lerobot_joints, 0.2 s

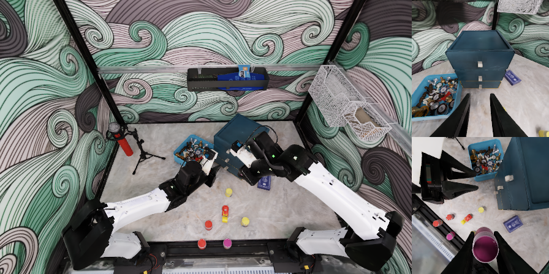R joints 42 74 82 -69 0 0, 222 -101 259, 37 33 -87, 67 -74 0, 33. L joints -49 77 41 16 -8 -3, 291 -1 203, 71 -62 -33, -66 -75 -1, 32. Camera -130 38 871, 65 0 -76, -2 -100 -1
{"right_j1.pos": 41.5, "right_j2.pos": 73.9, "right_j3.pos": 81.9, "right_j4.pos": -68.6, "right_j5.pos": -0.3, "right_j6.pos": -0.1, "right_grip.pos": 35, "left_j1.pos": -49.0, "left_j2.pos": 77.5, "left_j3.pos": 40.9, "left_j4.pos": 16.4, "left_j5.pos": -7.9, "left_j6.pos": -2.8, "left_grip.pos": 35}

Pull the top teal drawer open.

{"right_j1.pos": 41.3, "right_j2.pos": 74.3, "right_j3.pos": 81.8, "right_j4.pos": -68.5, "right_j5.pos": -0.4, "right_j6.pos": -0.1, "right_grip.pos": 0, "left_j1.pos": -49.2, "left_j2.pos": 78.4, "left_j3.pos": 41.1, "left_j4.pos": 16.6, "left_j5.pos": -8.4, "left_j6.pos": -3.4, "left_grip.pos": 34}
